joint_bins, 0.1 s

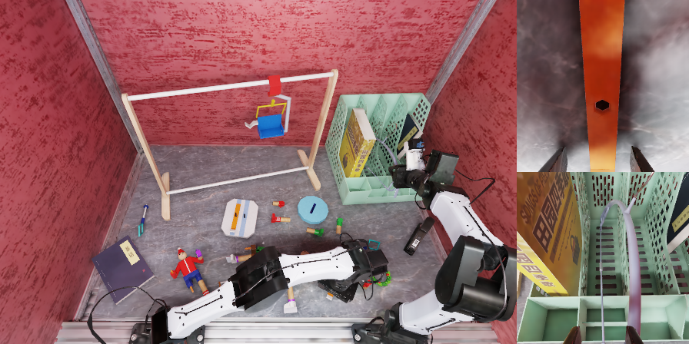R joints -17 89 66 -12 -18 -12, 450 -394 214, 83 5 -56, 6 -100 0, 30. L joints -75 147 130 -74 -1 -44, 129 -169 13, 0 2 -100, -52 -86 -1, 46. Camera -119 73 890, 63 -1 -77, 0 -100 2

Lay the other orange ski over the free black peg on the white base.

128 128 128 128 128 128 84 128 128 128 128 128 128 131
